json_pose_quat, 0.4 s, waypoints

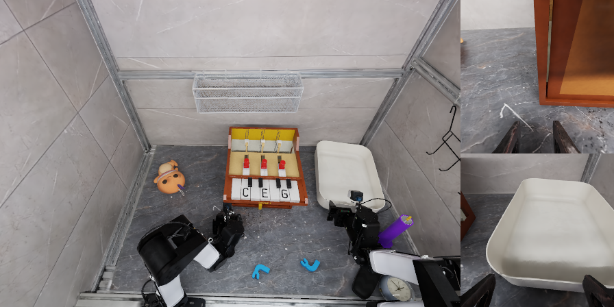R 370 -293 98, 93 -7 -35, -6 -100 5, 94. L 330 161 55, 93 9 -36, 7 -100 -5, 35. Camera -102 92 877, 67 7 -73, 8 -100 -2
{"right": {"position": [0.370, -0.293, 0.098], "rotation": [0.036, 0.823, -0.011, 0.568], "gripper": 0.094}, "left": {"position": [0.330, 0.161, 0.055], "rotation": [0.041, -0.824, -0.018, -0.565], "gripper": 0.035}}

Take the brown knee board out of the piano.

{"left": {"position": [0.323, 0.026, 0.065], "rotation": [0.012, -0.781, -0.002, -0.624]}}
